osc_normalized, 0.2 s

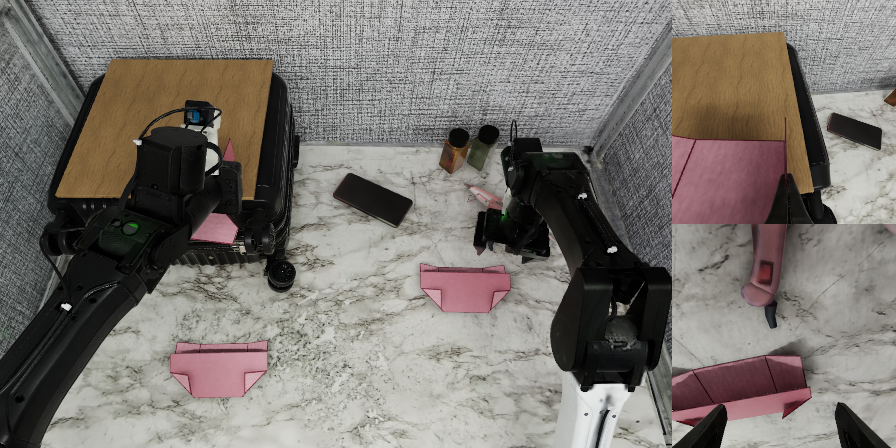R 433 -301 79, 1 -1 -100, -24 -97 1, 77. L 448 175 307, 85 -9 -52, -11 -99 0, 0. Camera 2 -10 862, 53 2 -85, 2 -100 -1

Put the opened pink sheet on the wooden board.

[0.000, 0.000, 0.000, 0.000, 0.000, 0.000, -0.68, 0.250, 0.188, -0.007, 0.001, 0.002, 0.046, 1.00]
